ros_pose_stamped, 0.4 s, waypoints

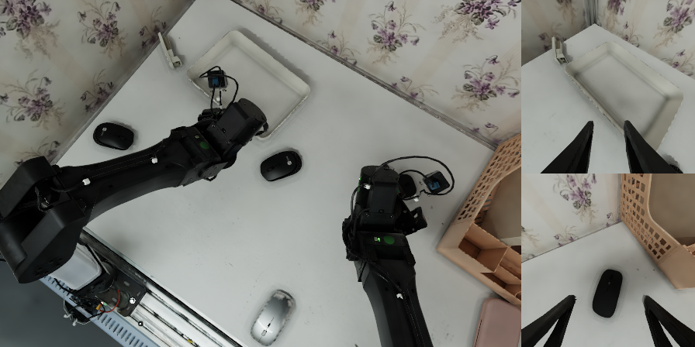R 495 -131 108, 75 -26 -60, -41 -90 -12, 90. L 446 269 100, 64 41 -65, 60 -79 10, 39. Camera 201 23 809, 22 15 -96, 55 -83 0
right_pose: {position: {x: 0.4948, y: -0.1307, z: 0.1077}, orientation: {x: 0.869, y: -0.215, z: 0.444, w: 0.042}}
right_gripper: {position: 0.0898}
left_pose: {position: {x: 0.4461, y: 0.2690, z: 0.1001}, orientation: {x: -0.854, y: -0.309, z: -0.409, w: 0.092}}
left_gripper: {position: 0.0393}

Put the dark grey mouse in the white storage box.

right_pose: {position: {x: 0.4998, y: -0.1057, z: 0.0777}, orientation: {x: 0.887, y: -0.315, z: 0.317, w: 0.114}}
left_pose: {position: {x: 0.4472, y: 0.2745, z: 0.0841}, orientation: {x: -0.744, y: -0.596, z: -0.287, w: 0.093}}
left_gripper: {position: 0.0384}
